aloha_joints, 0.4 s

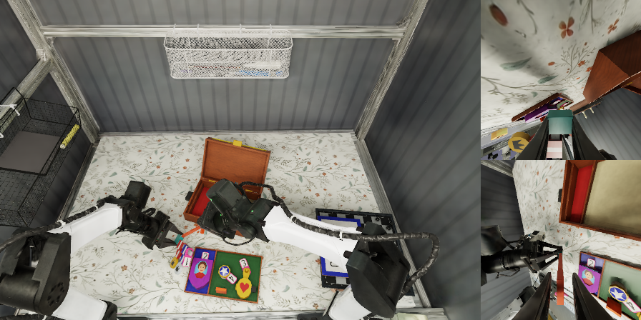R joints 52 90 64 -22 -7 69, 245 48 155, 31 60 -74, -12 -74 -66, 32. L joints -12 88 46 -37 39 -68, 241 144 62, 0 -65 -76, 80 -46 39, 31. Camera -122 -49 882, 63 -1 -77, -2 -100 0
[-0.207, 1.543, 0.803, -0.654, 0.684, -1.196, 0.33, 0.903, 1.573, 1.125, -0.386, -0.117, 1.199, 0.34]

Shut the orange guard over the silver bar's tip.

[-0.207, 1.542, 0.803, -0.654, 0.684, -1.196, 0.00, 0.909, 1.571, 1.118, -0.369, -0.096, 1.209, 0.28]
